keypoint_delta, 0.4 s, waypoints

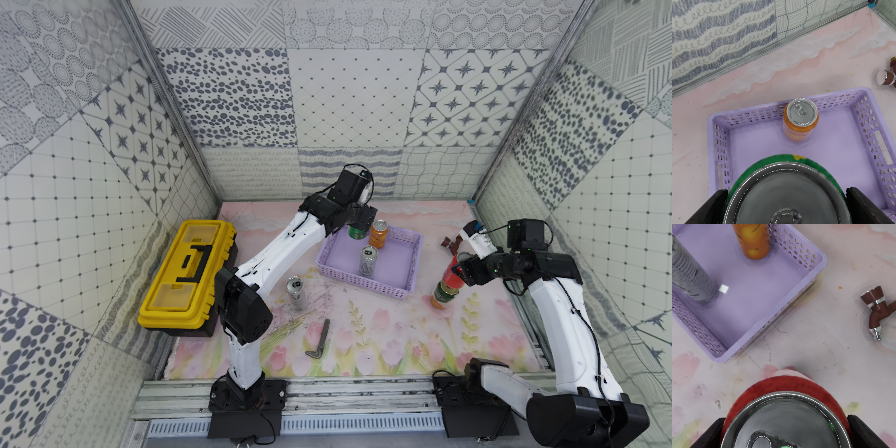R 358 649 390, -27 82 51, 89 1 45, 65. L 74 603 537, 37 69 62, 86 -1 -51, 65. Camera 891, 1 77 63, 100 -1 0

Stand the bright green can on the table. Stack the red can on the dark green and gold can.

R501514499515500507484500491 L502491486485500509515500491
